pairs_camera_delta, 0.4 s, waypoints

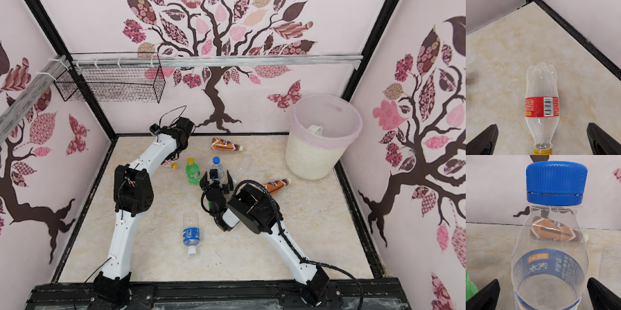R -69 84 1002, -4 -75 66, 100 -7 -2, 88. L -304 -20 1018, -56 13 82, 60 -61 51, 89. Camera 887, -1 -63 -77

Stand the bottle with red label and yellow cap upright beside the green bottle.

R: position x=+2 y=-8 z=-8 rotation rx=+1.6 ry=-0.7 rz=+1.5 grip=+1 | L: position x=-12 y=+23 z=+43 rotation rx=-2.9 ry=+1.5 rz=-3.1 grip=+1
